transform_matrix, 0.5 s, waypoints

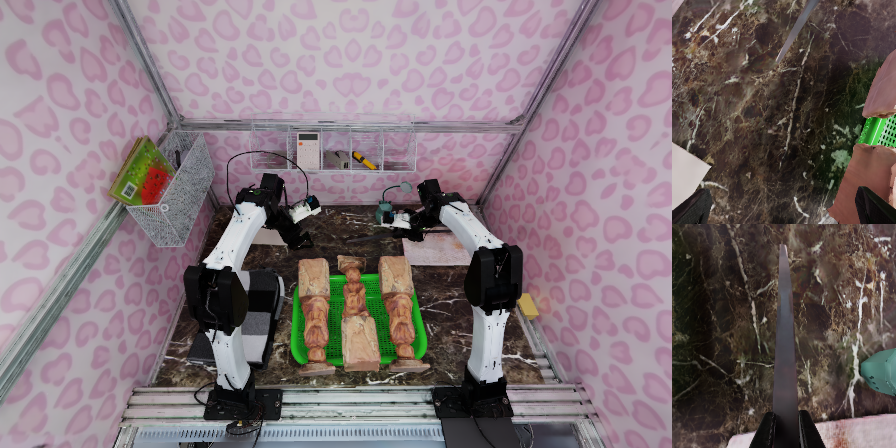R 472 -151 135, 22 52 -82, 97 -5 22, 15. L 421 152 203, 22 -50 -84, -88 -47 5, 91. Camera -119 52 889, 65 0 -76, -1 -100 -1
right matrix: -0.074 0.974 0.216 0.472 0.850 -0.052 0.524 -0.151 0.522 0.222 -0.824 0.135; gripper: 0.015
left matrix: 0.416 -0.883 0.217 0.421 -0.729 -0.467 -0.501 0.152 0.544 0.050 -0.837 0.203; gripper: 0.091

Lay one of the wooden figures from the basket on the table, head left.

right matrix: -0.150 0.878 0.454 0.452 0.948 -0.002 0.318 -0.211 0.280 0.478 -0.833 0.195; gripper: 0.000
left matrix: 0.695 -0.643 0.322 0.351 -0.559 -0.764 -0.321 0.142 0.452 0.043 -0.891 0.233; gripper: 0.092
